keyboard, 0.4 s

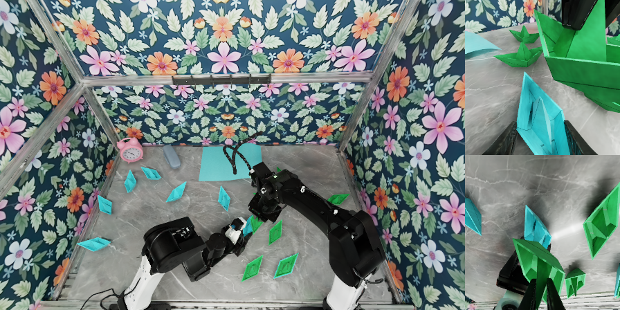R 67 788 372, -24 97 0, 81 20 -55, 10. L 25 880 368, 70 28 66, 69 -1 -73, 49. Camera 910, -2 76 65, 100 3 0

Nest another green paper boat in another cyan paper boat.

R> a12 f6 w1 e4 x2 L> x2
